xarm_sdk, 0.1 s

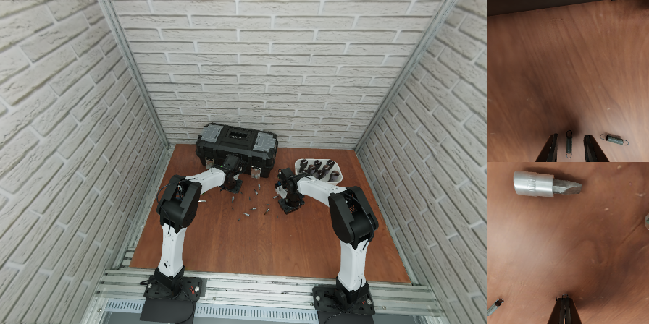R 338 -143 13, 1 0 -100, 49 -87 0, 4. L 440 126 26, 34 -12 -93, -32 -95 0, 21. Camera -93 37 870, 64 5 -77, 6 -100 -1
right.set_servo_cartesian([337.6, -142.6, 13.0, 180.0, -0.4, 29.7])
right.set_gripper_position(36)
left.set_servo_cartesian([440.3, 125.6, 26.1, 179.9, -21.0, -18.6])
left.set_gripper_position(189)

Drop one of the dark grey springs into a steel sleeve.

right.set_servo_cartesian([324.5, -149.6, 49.9, 180.4, 3.3, 29.6])
right.set_gripper_position(0)
left.set_servo_cartesian([434.2, 128.6, 14.9, 180.0, -19.4, -18.6])
left.set_gripper_position(193)
